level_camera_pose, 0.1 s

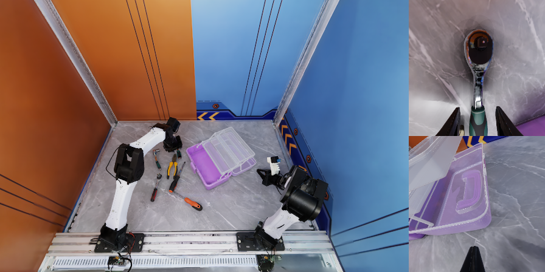R 295 833 456, -58 43 70, 81 40 42, 0. L -172 854 622, 15 96 22, 93 -22 30, 41. Camera 883, 0 76 65, 100 0 0
R574708364442543570581540542000 L457713406515596522593478530041

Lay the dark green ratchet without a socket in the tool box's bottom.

L457716405514597521593480531040
